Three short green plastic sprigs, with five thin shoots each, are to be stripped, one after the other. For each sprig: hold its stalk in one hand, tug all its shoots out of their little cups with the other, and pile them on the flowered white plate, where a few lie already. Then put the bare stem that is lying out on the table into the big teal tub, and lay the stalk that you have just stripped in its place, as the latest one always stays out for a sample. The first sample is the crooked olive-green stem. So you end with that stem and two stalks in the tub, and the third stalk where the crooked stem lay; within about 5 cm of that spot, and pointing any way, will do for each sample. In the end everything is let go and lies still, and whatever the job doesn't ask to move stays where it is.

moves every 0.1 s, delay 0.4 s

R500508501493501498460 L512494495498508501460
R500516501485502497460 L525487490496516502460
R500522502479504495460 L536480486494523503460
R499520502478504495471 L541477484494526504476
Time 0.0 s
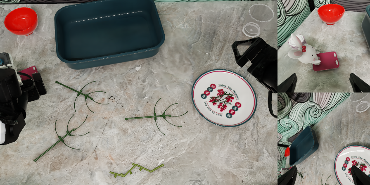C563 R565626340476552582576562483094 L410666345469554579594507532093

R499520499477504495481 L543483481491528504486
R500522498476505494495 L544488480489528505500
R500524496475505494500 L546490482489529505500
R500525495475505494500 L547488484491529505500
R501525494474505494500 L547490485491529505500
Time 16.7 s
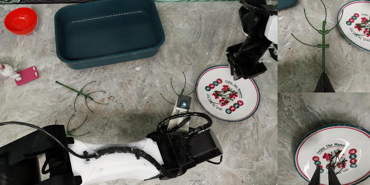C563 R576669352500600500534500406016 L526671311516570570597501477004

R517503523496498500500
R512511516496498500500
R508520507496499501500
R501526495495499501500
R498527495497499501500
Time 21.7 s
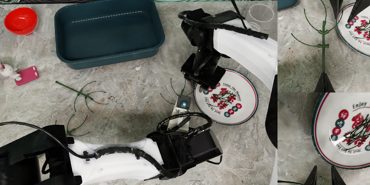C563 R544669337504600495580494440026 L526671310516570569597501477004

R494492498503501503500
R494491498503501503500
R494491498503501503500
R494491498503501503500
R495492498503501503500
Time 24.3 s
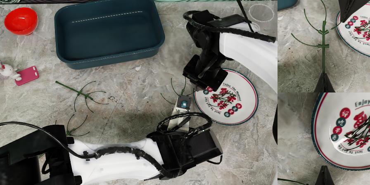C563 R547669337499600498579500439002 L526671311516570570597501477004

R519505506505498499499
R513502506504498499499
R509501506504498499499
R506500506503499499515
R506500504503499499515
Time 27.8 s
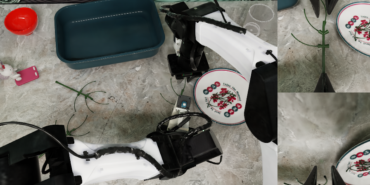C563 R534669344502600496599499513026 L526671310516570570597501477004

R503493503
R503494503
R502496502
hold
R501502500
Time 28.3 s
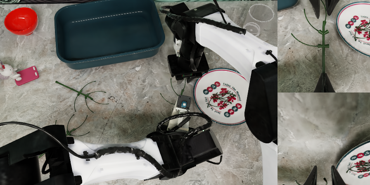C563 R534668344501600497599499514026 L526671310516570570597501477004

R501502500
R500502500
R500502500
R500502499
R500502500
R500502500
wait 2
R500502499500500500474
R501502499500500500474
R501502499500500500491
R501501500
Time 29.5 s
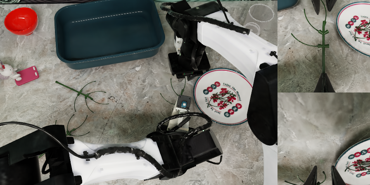C563 R534667345501600499599499514026 L526671310516570570597501477004

R503500503
R504499506
R506498511
R509496515
R511496520
R513498522 L499502499
R522508509 L499502498
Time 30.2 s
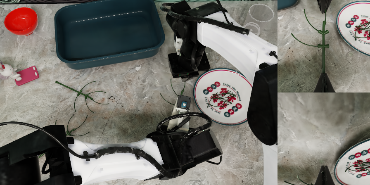C563 R534667345501600499599499515003 L526671310516570569597501477004

R530517494497499498498 L500502498
R536523484496499498498 L500502499
R538517485
R535508493505499502498
R526501500507499502498 L501501499
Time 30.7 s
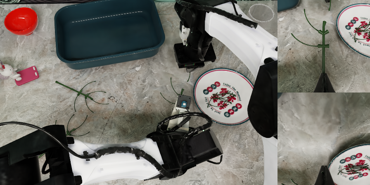C563 R542670348502600497599498514003 L526671311516570570597501477004

R519501503507498502498
R514503504506498502498
R509503503504498501498
R504501504503499501498
R501497506504500501514
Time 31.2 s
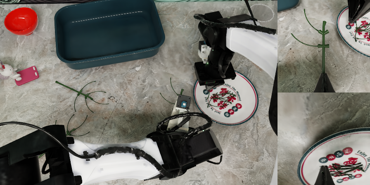C563 R555676342502600495599498513003 L526671311516570570597501477004

R500497504503500501514
R488480502502499501511
R475461503
R460450504502499501511
R447446504502498501510
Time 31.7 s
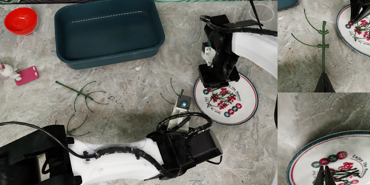C563 R557678342502600497599498514015 L526671311516570570597501477004

R447461497500499500505
R454478491497501500500
R460494489494503499500
R474504491493504498500
R471504495494504498500
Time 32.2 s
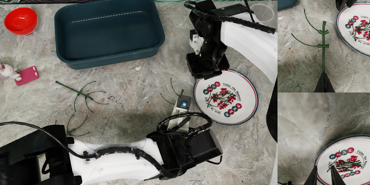C563 R539661346500600505598499521026 L526671311516570570597501477004

R470501496495503499500
R471499498497503499500
R484503495497502499500
R499508493496503499500
R505514493496503499500
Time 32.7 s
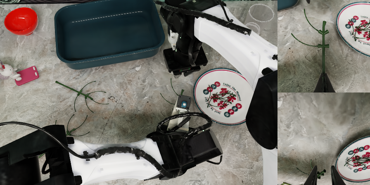C563 R526659345501600502598498521026 L526671311516570570597501477004

R505518492496503499500
R503517494498503500500
R500511497501503501500
R499507499502503502500
R498501501503502503500
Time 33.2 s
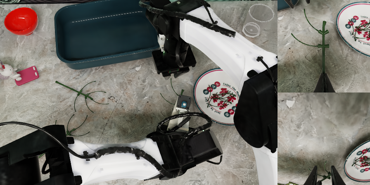C563 R524663342504600498598497522026 L526671311516570570597501477004

R497497502503502503500
R497496501503502503500
R497498500503502503500
R498499498502502502500
R497496500502502502500
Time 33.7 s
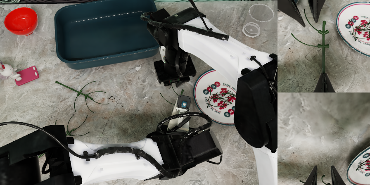C563 R525669340504600497598496521026 L526671311516570570597501477004

R497493502503502502500
R497492502502502502500
R498492501502502502500
R498492501502502502500
R498492501502502502500
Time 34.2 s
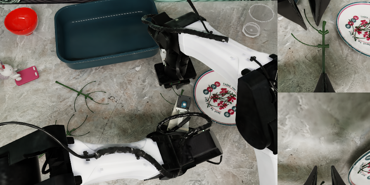C563 R526671340504600497598497521026 L526671311516570570597501477004

R498492501501502502500
R499495500
hold
hold
hold
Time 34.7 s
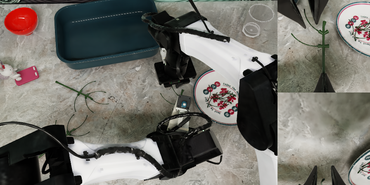C563 R525669340503600499598497519026 L526671311516570570597501477004

R499499499500500500475
R499500499500499500475
R499500499500499500491
R500500500
R497499503
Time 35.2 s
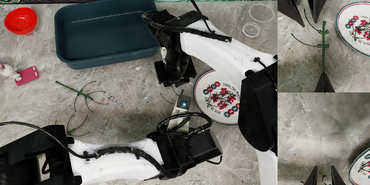C563 R525669340502600499598498519006 L526671311516570570597501477004

R495499505
R491498508
R487499511
R484503512 L501503497497501501497
R483508510497500498498 L500504497497501501497
R503508506496500497498
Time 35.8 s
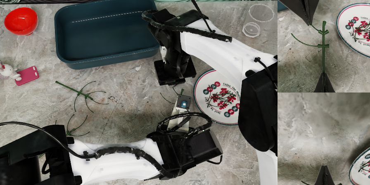C563 R524667341501600500598499519003 L526670311515568571598501478004

R523505503495500497498
R532501500495500497498 L501498502
R541504500496500497498 L501498502
R544505498497499498498 L501498502
R545507498 L501499502
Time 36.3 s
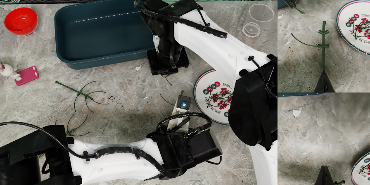C563 R520663346500600503598500520003 L526671310516571569597502476004

R531505502501497500498 L500499501
R530511504502497501498
R530516504503496501498
R537520501502497500498
R530516504502497500498
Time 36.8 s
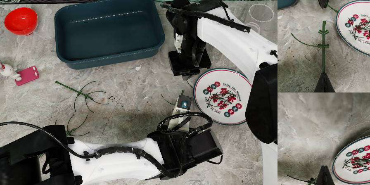C563 R539665345502600497599498516003 L526671310516571569597501476004

R530516507503497501498
R531517506504496501498
R526515503503496500498
R522513504502497500498
R516511507503497500498
